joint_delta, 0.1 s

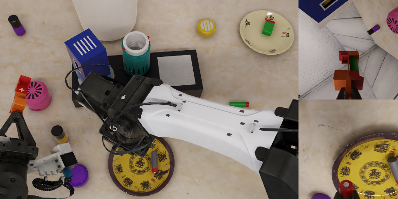R joints 58 114 84 -53 -1 87, 209 35 70, 5 12 -99, -48 -87 -13, 13. L joints -62 27 13 -10 -67 102, 213 231 197, 98 11 -16, -19 54 -82, 5. Camera 3 -2 745, 41 -2 -91, -1 -100 2

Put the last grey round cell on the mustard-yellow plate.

R514544504471509529494 L499502494497510506495
